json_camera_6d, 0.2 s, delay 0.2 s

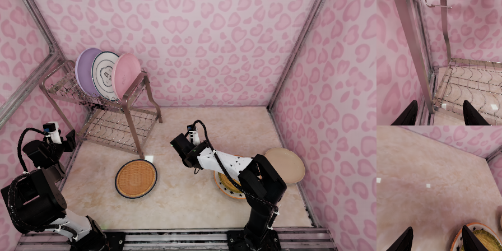R 63 92 892, 31 -20 93, 91 -21 -35, 59. L -552 31 857, -7 -67 74, 100 0 10, 59. Camera 873, -1 -64 -77
{"right": {"position": [0.063, 0.092, 0.892], "rotation": [-0.264, -0.957, -0.123, 0.914, -0.208, -0.348], "gripper": 0.059}, "left": {"position": [-0.552, 0.031, 0.857], "rotation": [0.062, -0.743, -0.666, 0.995, -0.003, 0.096], "gripper": 0.059}}

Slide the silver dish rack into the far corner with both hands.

{"right": {"position": [0.011, 0.099, 0.877], "rotation": [-0.229, -0.935, -0.270, 0.937, -0.137, -0.323], "gripper": 0.060}, "left": {"position": [-0.584, 0.024, 0.888], "rotation": [0.046, -0.708, -0.704, 0.999, 0.021, 0.044], "gripper": 0.060}}
